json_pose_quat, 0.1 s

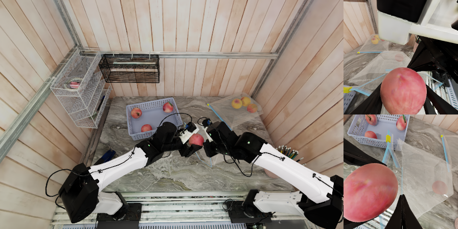R 234 -105 235, 53 23 -82, 41 -91 1, 1. L 242 -52 246, 29 -89 -36, -94 -34 9, 68. Camera -117 72 882, 63 -2 -77, -2 -100 1
{"right": {"position": [0.234, -0.105, 0.235], "rotation": [0.061, -0.931, -0.203, -0.298], "gripper": 0.001}, "left": {"position": [0.242, -0.052, 0.246], "rotation": [0.356, 0.690, -0.451, 0.441], "gripper": 0.068}}

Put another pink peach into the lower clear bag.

{"right": {"rotation": [0.062, -0.931, -0.203, -0.298], "gripper": 0.000}, "left": {"position": [0.241, -0.055, 0.203], "rotation": [0.348, 0.707, -0.447, 0.424], "gripper": 0.063}}
